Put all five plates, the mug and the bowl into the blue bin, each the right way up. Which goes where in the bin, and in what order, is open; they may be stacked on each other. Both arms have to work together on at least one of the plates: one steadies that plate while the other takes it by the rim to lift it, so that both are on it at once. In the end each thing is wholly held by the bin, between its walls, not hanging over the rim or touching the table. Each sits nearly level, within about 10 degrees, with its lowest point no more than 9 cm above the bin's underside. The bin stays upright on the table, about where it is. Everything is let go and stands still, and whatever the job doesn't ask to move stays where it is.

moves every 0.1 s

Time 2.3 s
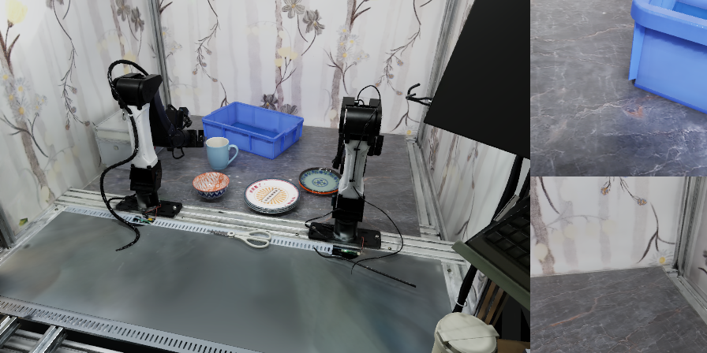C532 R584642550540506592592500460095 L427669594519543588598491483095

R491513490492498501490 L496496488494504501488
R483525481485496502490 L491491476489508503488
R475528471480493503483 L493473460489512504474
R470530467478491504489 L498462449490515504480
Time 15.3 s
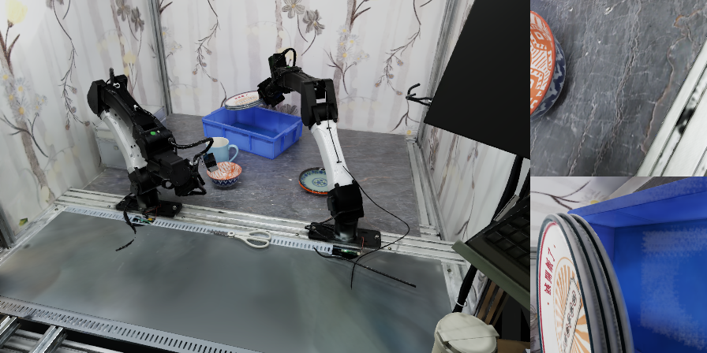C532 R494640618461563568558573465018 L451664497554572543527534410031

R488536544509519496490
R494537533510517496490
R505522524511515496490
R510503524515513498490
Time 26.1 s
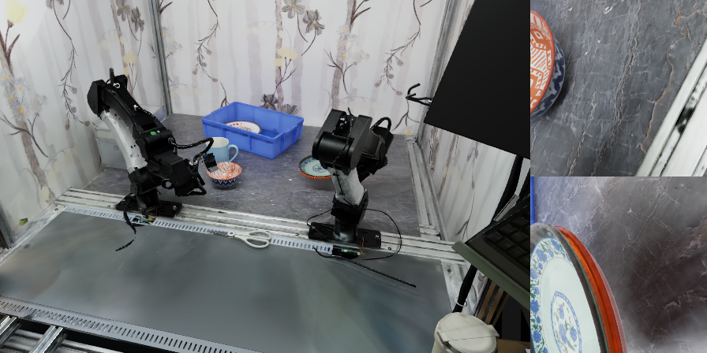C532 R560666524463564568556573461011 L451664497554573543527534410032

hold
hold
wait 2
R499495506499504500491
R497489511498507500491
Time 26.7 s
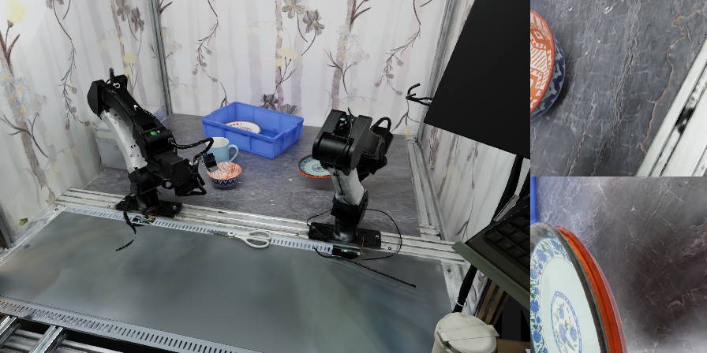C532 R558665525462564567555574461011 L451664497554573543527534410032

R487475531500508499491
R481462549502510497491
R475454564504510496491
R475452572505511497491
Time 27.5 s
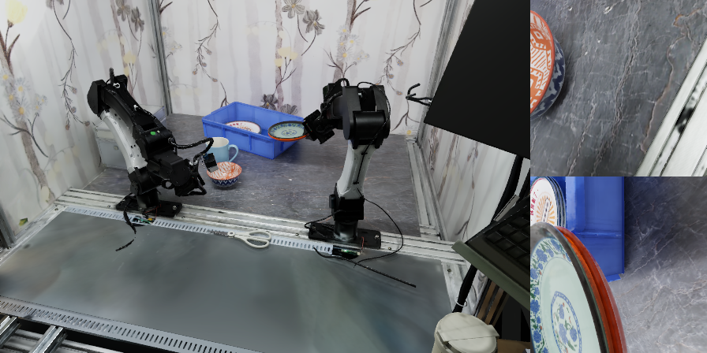C532 R533645557460566564557572461011 L451664497554573543527534410032

R475468584507511497491
R473472584507511497491
R471481583505511497491
R471490581504511496491
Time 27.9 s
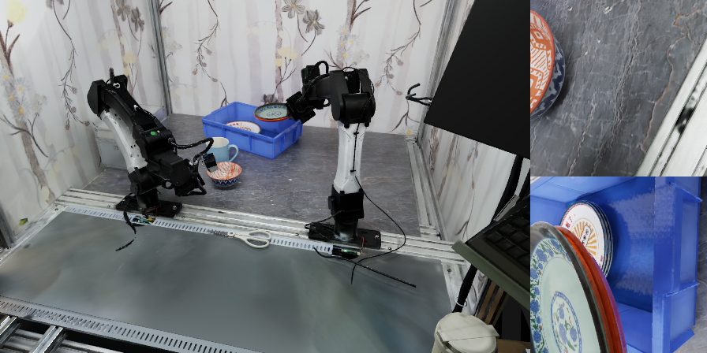C532 R521639579461564566557573462011 L451664497554573543527534410032

R469502577502511495491
R467511573502511494491
R465521568501511494491
R463527564501511494491
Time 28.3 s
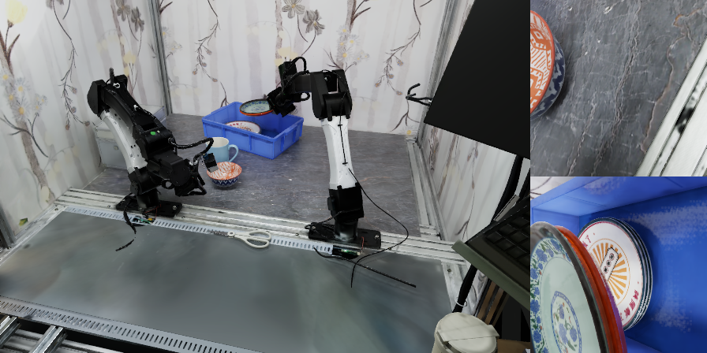C532 R504644605463566565558571460011 L451664497554573543527534410032

R462536558502511495491
R462541552503511496491
R466541542504510497491
R469538536505509497491
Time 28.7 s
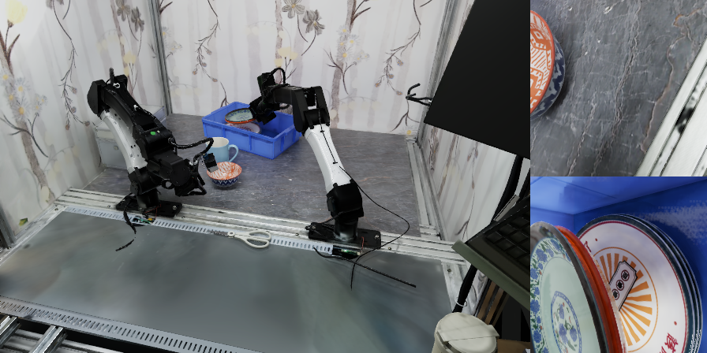C532 R487660618465568564559569459011 L451664497554573543527534410032

R484527525505509497491
R497516519506509498491
R510521511503507497491
R513529509502505498491
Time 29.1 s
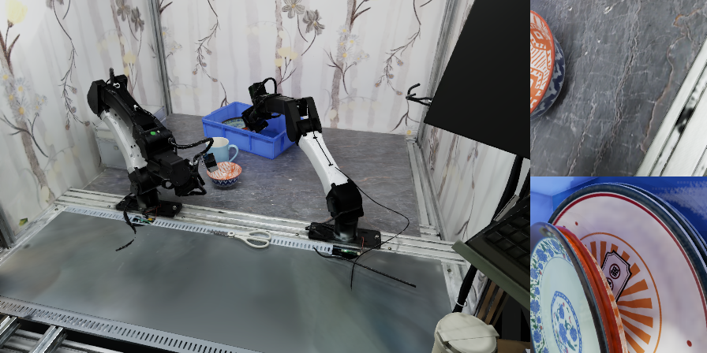C532 R481668620465569563560568458011 L451664497554573543527534410032

R514527510502506498491
R514525508501506497491
R513522505500506495491
R512521504500506495491
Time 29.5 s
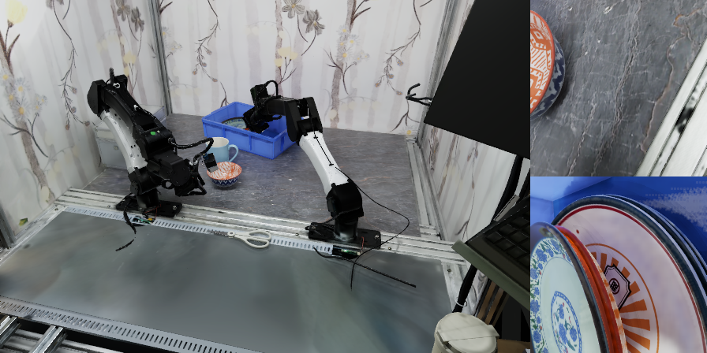C532 R482670621464568564558570459011 L451664497554573543527534410032

R512521504500506495491
R512521504500506495491
R512520503500505495491
R512519502499505494491
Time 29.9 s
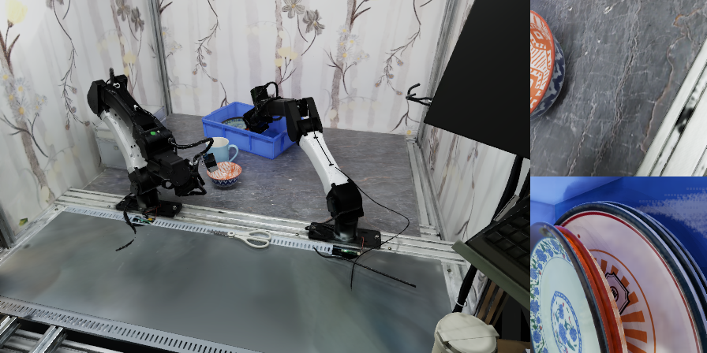C532 R482670622464566566557571460011 L451664497554573543527534410032

R511517501498505494491
R510516499497504495491
R508514498497503496491
R507513497496502496491
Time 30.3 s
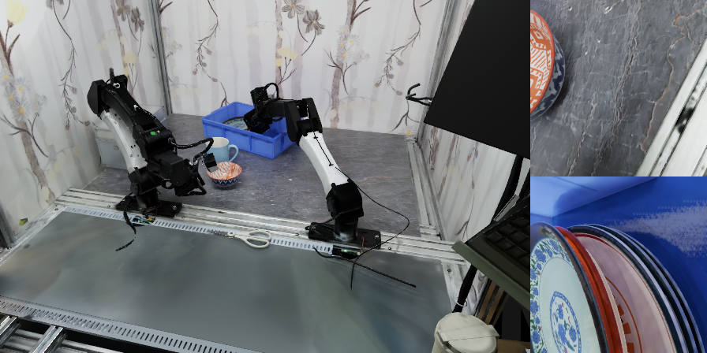C532 R483671623467565568558571459011 L451664497554573543527534410032

R506513496496501497491
R504512495496500497491
R504512495496500497491
R504512495496500497491
R495489500502498502517 L511499507499498499500
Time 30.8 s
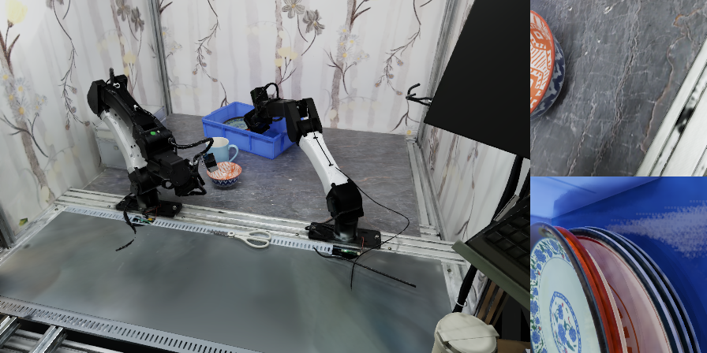C532 R484672623468566568558570459012 L452664497554573543527534410032

R485466505507496506517 L523499514499495499500
R484464506508496507514 L531499525498484498500
R483459507509496508500 L534500527498478498500
R489450502509495509500 L540499529498472498500
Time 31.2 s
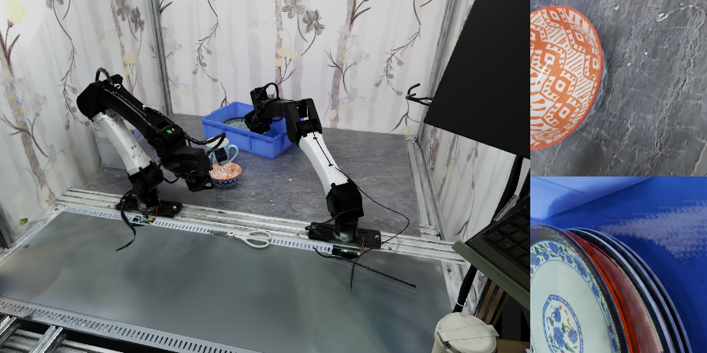C532 R484672623470567567559569458026 L457665508540573556545537419032

R494438498509495509500 L547495529497469495500
R504423490510495508500 L549492526497476492500
R513407484510494508500 L546492524497483491500
R527397475511494509500 L534499519498492492500
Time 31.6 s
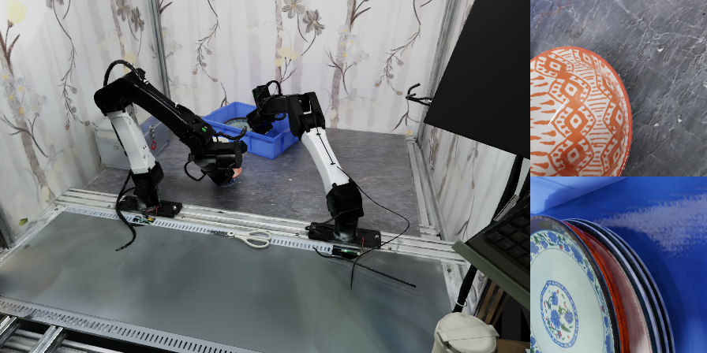C532 R487670619471570565560566456026 L468665516525573564564537432032

R536390470514494510500 L527506516499497493500
R539389464517494512500 L521511514499501494500
R535387463521493514500 L518515514499502496500
R531394462523492514500 L512518515499501498500
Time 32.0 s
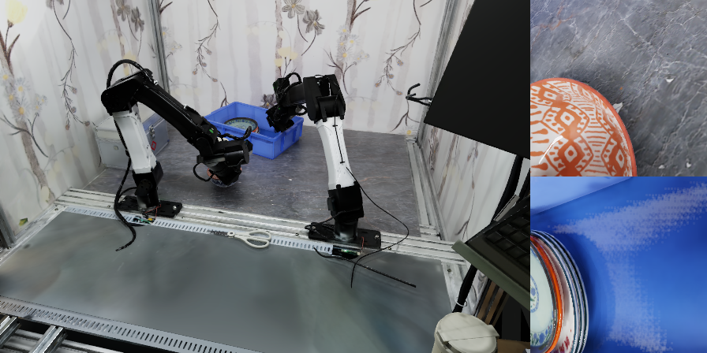C532 R510660600475576560561560449026 L472669523524572565568536436032

R530404462524491514500 L510519515499500499500
R535422460521492512534 L509513509499501498494
R541439457518493509535 L509506504499501497494
R537452463515495507540 L509501500499502497471
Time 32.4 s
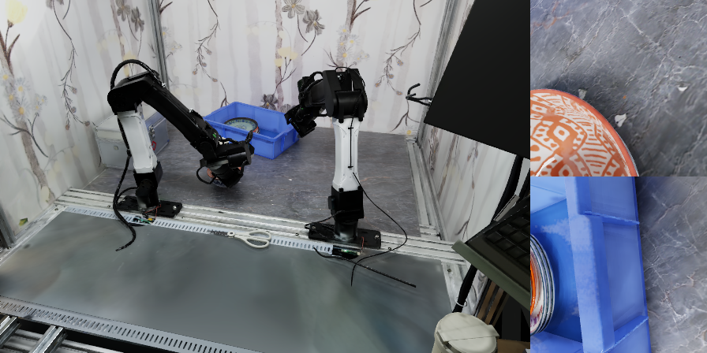C532 R526655584475576560560561448060 L473673526522573565567537436027

R528456472515496507535 L508500499499501497474
R506451490517494507524 L505500500499501498490
R492449501517492508507 L505499501500500498493
R483446510519492509500 L504485499500500498493
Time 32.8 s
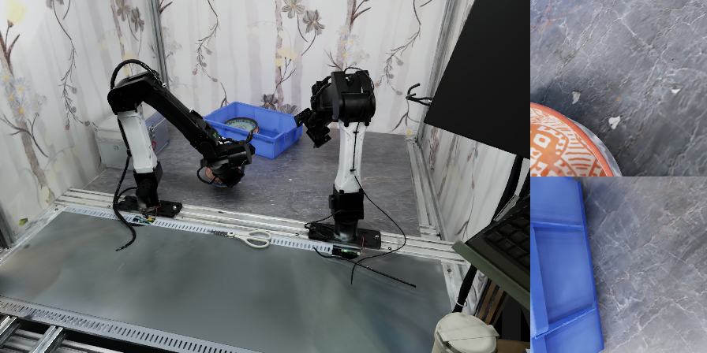C532 R537657574478578558560558445094 L473674526523573564567536435008

R482446511519492509500 L503471497500500498493
R483446512519493509500 L503459497
R483446512519493509500 L504448499501500496493
R484448512518494508500 L503459500501499496493
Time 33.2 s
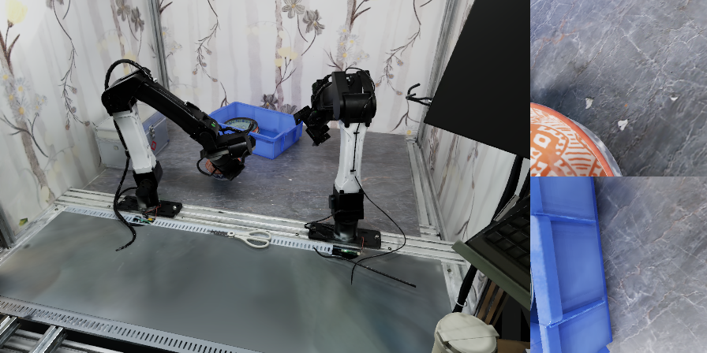C532 R536653574474575560559562448094 L475665526525573563567534434008

R487456512516495507500 L499475500
R490468511513496505500 L497488499
R493480510509498503500 L499490499
R496490508505499502500 L502489499
